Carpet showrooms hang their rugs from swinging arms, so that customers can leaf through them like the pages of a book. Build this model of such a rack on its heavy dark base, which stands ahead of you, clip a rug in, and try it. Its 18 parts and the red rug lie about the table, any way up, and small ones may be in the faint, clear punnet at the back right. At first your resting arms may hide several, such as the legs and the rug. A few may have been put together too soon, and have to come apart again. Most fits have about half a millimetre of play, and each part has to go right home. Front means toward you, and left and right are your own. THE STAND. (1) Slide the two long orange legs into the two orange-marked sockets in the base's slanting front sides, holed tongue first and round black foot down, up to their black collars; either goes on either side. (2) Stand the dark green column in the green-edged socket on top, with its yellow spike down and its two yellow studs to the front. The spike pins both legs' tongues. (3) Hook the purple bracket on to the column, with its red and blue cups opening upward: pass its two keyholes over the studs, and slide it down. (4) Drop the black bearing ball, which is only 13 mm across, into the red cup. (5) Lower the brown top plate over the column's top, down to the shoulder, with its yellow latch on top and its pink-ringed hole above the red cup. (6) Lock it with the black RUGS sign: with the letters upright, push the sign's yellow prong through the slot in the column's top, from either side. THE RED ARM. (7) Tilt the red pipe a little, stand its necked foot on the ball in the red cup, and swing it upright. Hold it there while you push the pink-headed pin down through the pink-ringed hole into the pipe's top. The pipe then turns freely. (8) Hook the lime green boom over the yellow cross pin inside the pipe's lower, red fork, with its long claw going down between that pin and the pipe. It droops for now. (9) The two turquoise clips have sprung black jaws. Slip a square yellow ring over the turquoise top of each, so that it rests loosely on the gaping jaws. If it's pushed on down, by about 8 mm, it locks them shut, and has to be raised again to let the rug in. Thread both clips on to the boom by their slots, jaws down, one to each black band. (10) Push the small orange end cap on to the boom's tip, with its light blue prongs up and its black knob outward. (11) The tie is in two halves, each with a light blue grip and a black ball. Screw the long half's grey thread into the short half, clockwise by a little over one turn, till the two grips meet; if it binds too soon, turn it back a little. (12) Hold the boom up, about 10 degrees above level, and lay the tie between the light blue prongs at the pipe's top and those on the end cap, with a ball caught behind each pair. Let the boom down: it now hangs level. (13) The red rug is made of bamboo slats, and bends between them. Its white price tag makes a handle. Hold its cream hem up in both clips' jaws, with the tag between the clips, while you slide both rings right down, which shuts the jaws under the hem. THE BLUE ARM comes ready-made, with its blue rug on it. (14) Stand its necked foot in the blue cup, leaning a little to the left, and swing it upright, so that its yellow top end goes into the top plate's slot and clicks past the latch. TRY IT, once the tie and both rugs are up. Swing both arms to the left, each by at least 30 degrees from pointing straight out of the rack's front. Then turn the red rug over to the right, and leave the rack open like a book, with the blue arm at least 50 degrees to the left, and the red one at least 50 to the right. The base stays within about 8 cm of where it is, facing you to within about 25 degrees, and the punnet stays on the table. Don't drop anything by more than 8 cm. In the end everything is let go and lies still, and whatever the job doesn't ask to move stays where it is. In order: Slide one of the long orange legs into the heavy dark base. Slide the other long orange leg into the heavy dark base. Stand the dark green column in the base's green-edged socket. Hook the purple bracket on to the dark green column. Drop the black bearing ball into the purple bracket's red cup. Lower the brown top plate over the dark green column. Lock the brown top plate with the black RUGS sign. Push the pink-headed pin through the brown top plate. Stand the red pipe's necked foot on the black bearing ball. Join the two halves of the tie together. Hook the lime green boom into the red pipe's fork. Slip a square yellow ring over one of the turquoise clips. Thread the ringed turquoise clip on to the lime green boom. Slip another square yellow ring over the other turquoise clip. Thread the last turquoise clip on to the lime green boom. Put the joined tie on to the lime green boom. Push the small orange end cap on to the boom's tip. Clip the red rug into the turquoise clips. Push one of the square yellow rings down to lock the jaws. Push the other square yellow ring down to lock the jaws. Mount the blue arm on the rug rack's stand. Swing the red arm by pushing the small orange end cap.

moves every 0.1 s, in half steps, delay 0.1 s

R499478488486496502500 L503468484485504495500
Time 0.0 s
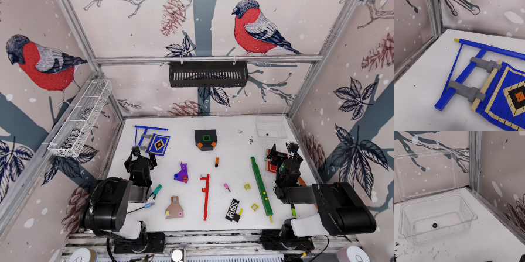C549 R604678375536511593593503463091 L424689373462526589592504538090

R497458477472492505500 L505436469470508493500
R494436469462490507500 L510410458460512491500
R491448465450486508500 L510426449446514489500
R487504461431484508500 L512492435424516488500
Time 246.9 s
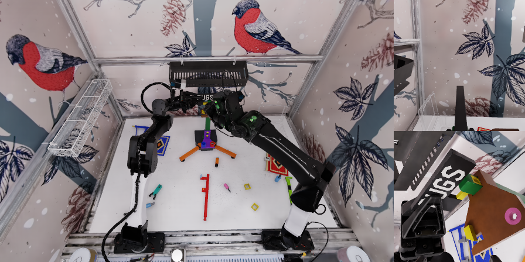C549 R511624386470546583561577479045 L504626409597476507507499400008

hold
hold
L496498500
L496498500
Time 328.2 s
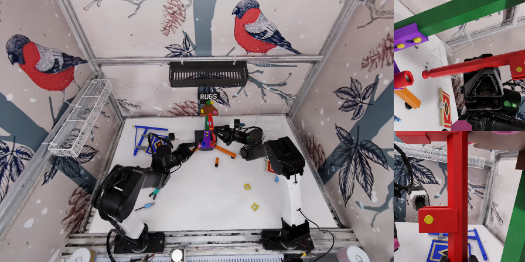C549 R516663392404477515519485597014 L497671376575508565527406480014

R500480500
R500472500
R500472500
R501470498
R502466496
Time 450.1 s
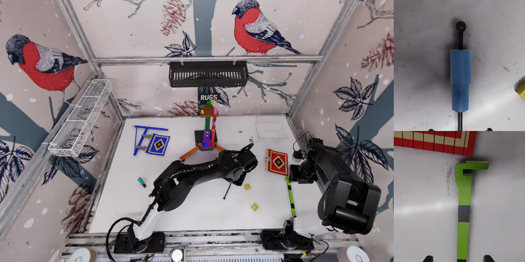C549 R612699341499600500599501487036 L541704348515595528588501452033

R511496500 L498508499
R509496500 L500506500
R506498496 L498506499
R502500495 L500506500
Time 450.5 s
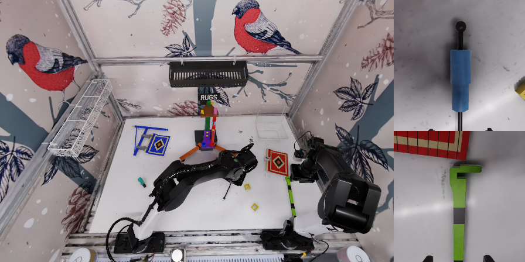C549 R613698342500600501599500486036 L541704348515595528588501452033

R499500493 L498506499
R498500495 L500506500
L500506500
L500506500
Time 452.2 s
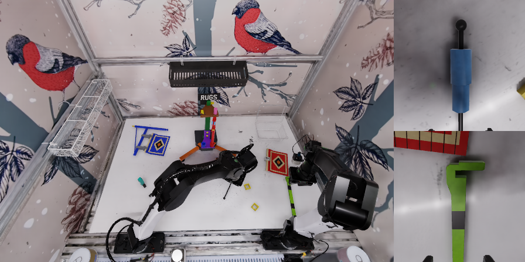C549 R613705340499600497599500485036 L541705348514595528587501452033

R504548511
R504542511
R502542505
R500536500
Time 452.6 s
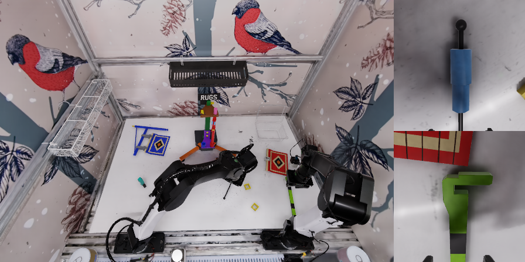C549 R613712341500600498599500485036 L541705348514595528587501452033

R500530500
R500528500
R499526497
R498526495
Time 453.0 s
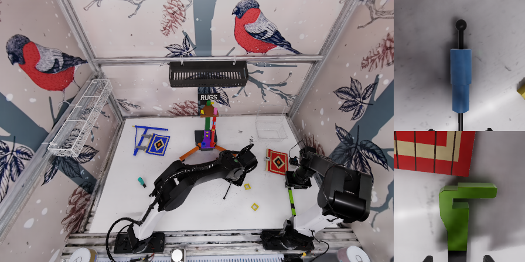C549 R614715342500600499599500485036 L541705348514595528587501452033

R498524495
R498520495
R497516492
R497512492
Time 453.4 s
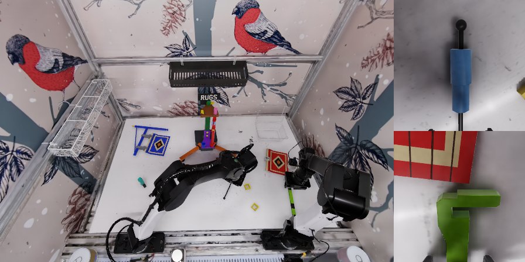C549 R614717342500600499599500485036 L541705348514595528587501452033

R495510491
R497508492497502501465
R497506492497502501465
R497506492497502501486
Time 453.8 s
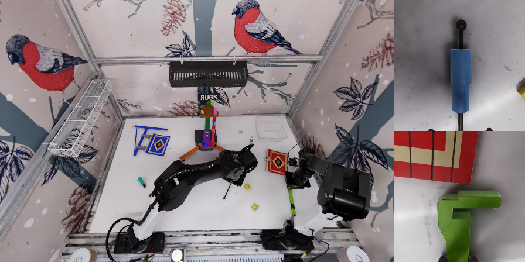C549 R614717342500600500599500485014 L541705348514595528587501452033

R497506492497500501488
R497506492497500501488
R497506492497500501488
R497506492
R497506492
R497504492
R497504492
R498478479 L477462518509508500500
R497452468 L455426537516518498500
R467426472501500512490 L434390549523528497500
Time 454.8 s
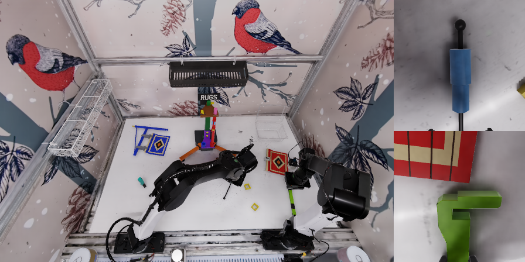C549 R614717341500600499599500485014 L541705348514595528586502449033

R438406487504498520490 L425356560530530492500
R419412505506498527490 L433358557530530492500
R408422520508500532490 L445382545527528494500
R405434521506502536490 L450412532522528499500
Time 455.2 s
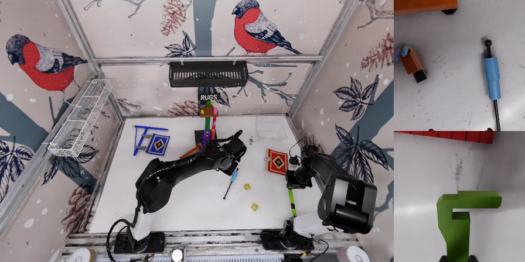C549 R607706339494600500599506485014 L531686357522590537579506439033

R425448515505504528490 L461444520514522502500
R425444521507504527490 L458440521513520499500
R421440524509504528490 L455428522514522498500
R411432532512502532490 L449412525518522495500
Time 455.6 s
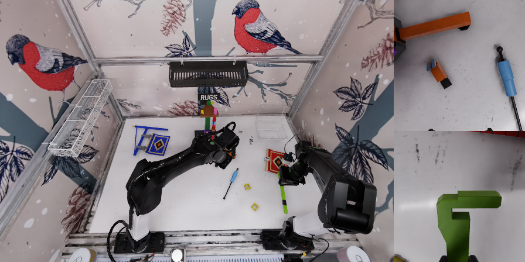C549 R596701341481598499597519484014 L526679361525588541572512431033

R429438527512502527490 L459420519516518494500
R427438526511504529490 L461418518516520494500
R422436526510504531490 L462416520516522494500
R410428530513502534490 L457406527519522493500
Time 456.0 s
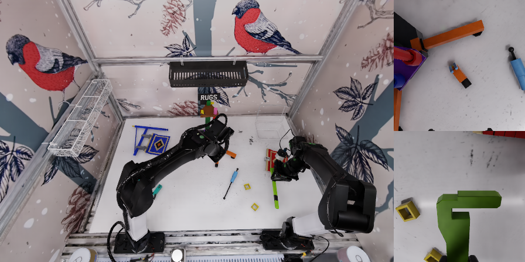C549 R586696344470595502594530484014 L520670365529585544565516426033

R427436526514502528490 L464412521517518492500
R425436525513502530490 L466404518519520491500
R420432527513504530490 L466404518519522491500
R408424533513502534490 L457398522521524492500
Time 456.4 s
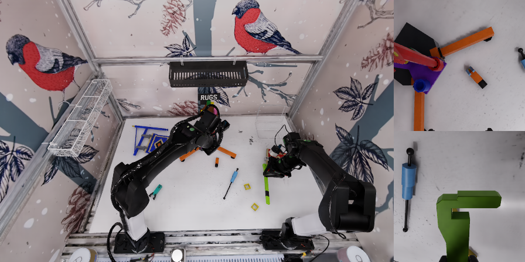C549 R576691347459591504590541484014 L515661370533582547559520422033

R426432533515502531490 L462412516519520493500
R425430534515502531490 L464410512519522493500
R421430535517502532490 L465408510519524493500
R408422540517500536490 L458400516519524491500
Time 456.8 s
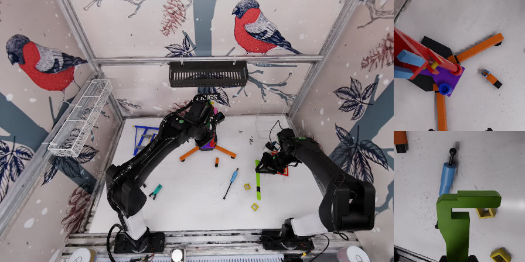C549 R566685349449586505584551482014 L509651374538579549552525419033

R424430536517502532490 L464416512517520492500
R424428536517502532490 L480444500511516494500
R419426538516502533490 L496472489504512495500
R408418540519500537490 L499482488502508495500
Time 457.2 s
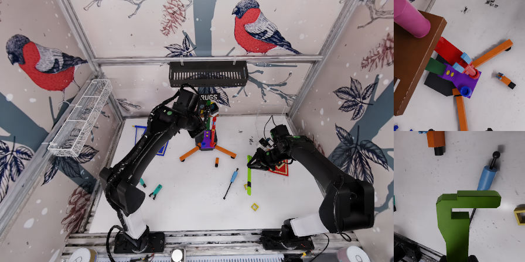C549 R555680352440579508578561482014 L504642378543574551547530417033

R424424538518500532490 L500478491502504495500
R424424538518500534490 L499478493505502494500
R418422540517500536490 L498478495505502494500
R407414541518500539490 L500478496505502494500
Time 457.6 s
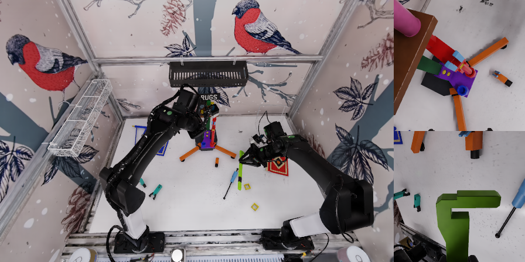C549 R545675355431572511570569483014 L504642377544575550545530416033

R422422537518498534490 L499480497505500494500
R422418537519498535490 L496482498504500495500
R417414539519500535490 L497488501
R405408541520498539490 L498498504
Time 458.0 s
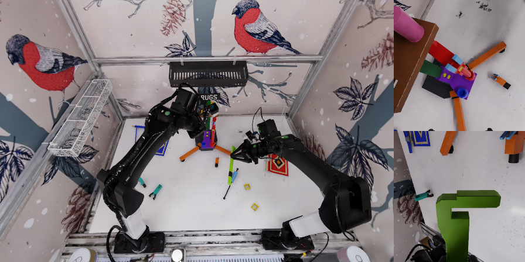C549 R535670358424563513561577483014 L504639376546573550545530416033

R423414535520498533490 L500504504
R424410538521498536490 L501506503
R420404536523498537490 L501506503
R417404533523496537490 L499506502
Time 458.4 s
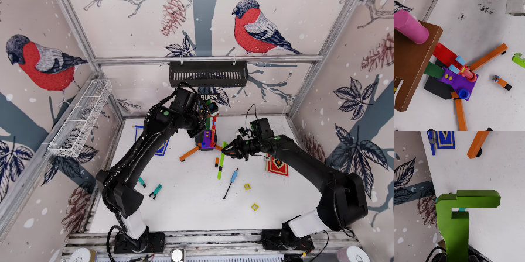C549 R525665362417554516552584484014 L504639376547572551545530416033

R422404537523496537490 L499506502
R434408540522498534490 L499506502
R441412539521498531490 L500506500
R459422537522496525490 L500506500
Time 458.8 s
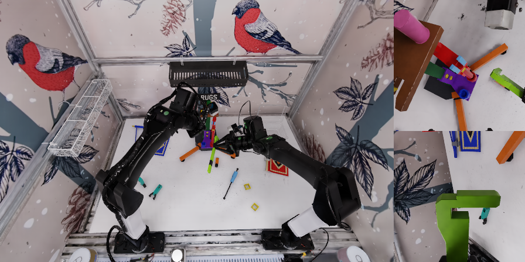C549 R516661366412545518542589485013 L504639376546572551545530416033

R474430534521496521490 L500506500
R483436532521494516490 L502504501
R487440525519494515490
R489442524518494513490
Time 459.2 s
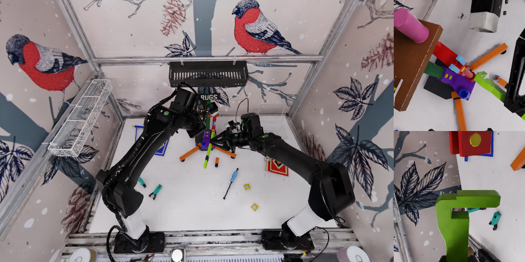C549 R513659370410541518538591486013 L504639376546572551545530416033

R492446523518494513490
R493448525518494513490
R493452525519494511490
R492452523519494511490
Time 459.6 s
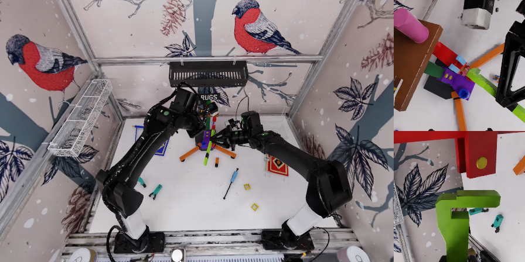C549 R513659372410540518537592485013 L504639376546572551545530416033

R490448517519494511490
R491446511520494509490
R490446508520494509490
R491448509520494509490
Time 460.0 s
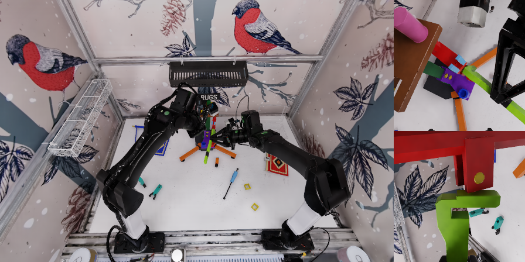C549 R513658374410539519537592485013 L504639376546573551545530416033

R490452507520494509490
R493458506518494508490
R496470505513496506490
R497480503509498504490
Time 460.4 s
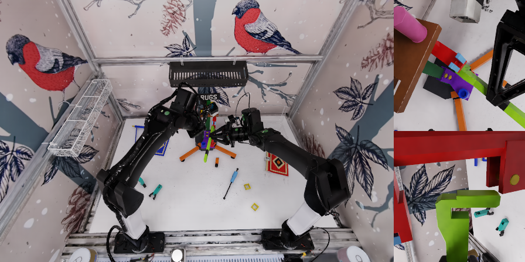C549 R512654375409536519535593491014 L504639376546573551545530416033

R499488502505500502490
hold
hold
hold
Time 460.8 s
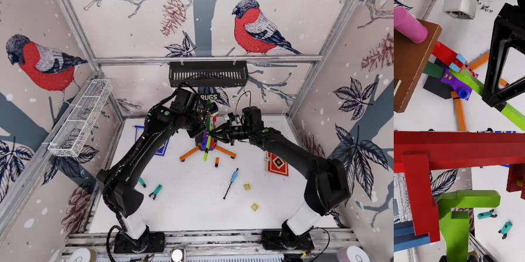C549 R512652375408534519533594494014 L504639376546573551545530416033

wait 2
R504504502498498499490
R505506504
R506508507498496499490
R505510509498494499490
R502512510496492498490
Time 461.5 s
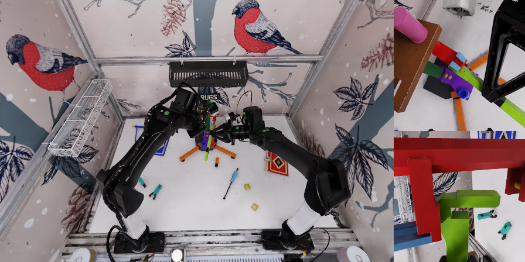C549 R513652376408533519533594495013 L504639376546573551545530416033

R501514512497492497490
R499514506495494498490
R499514502495496498490
R498512499495496498490
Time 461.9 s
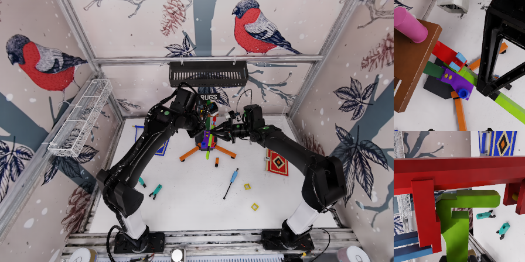C549 R513652378407533517533594497014 L504639376546573551545530416033

R498512499495498498490
R497512501495498498490
R497512501495498498490
R497512501495498498490
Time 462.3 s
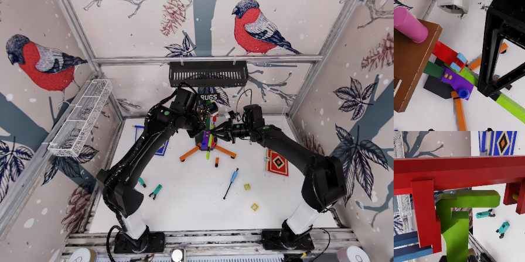C549 R513652378407533516533594497013 L504639376546573551545530416033

R500512500
R501508498
hold
hold
